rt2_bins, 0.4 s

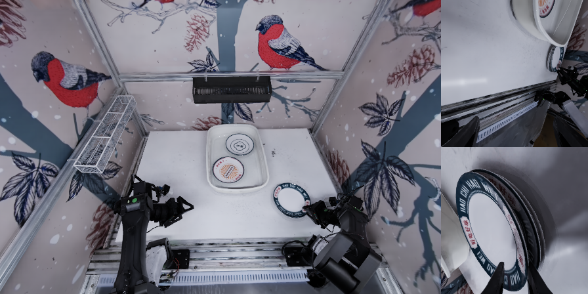R 178 -332 52, 51 37 -78, -64 -43 -63, 25. L 138 211 167, 23 -69 -69, 21 -65 73, 79. Camera -128 69 889, 64 -1 -77, -2 -100 -1

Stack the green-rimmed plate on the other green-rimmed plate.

0 128 128 128 128 128 128 185 128 128 128 128 128 128 37
